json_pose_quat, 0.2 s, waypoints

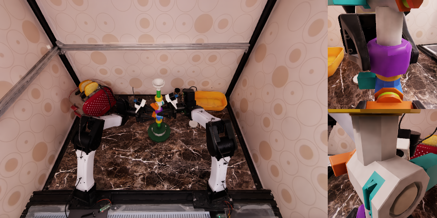R 399 -35 234, -11 99 -5, 99 11 0, 40. L 404 1 187, -18 -98 -1, -98 18 0, 45. Camera -131 -52 878, 64 -1 -77, -1 -100 1
{"right": {"position": [0.399, -0.035, 0.234], "rotation": [0.515, -0.482, -0.539, -0.460], "gripper": 0.040}, "left": {"position": [0.404, 0.001, 0.187], "rotation": [0.543, 0.455, -0.545, 0.449], "gripper": 0.045}}

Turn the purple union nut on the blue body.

{"right": {"position": [0.400, -0.034, 0.233], "rotation": [0.515, -0.488, -0.532, -0.462], "gripper": 0.031}, "left": {"position": [0.405, 0.001, 0.186], "rotation": [0.545, 0.457, -0.545, 0.444], "gripper": 0.034}}
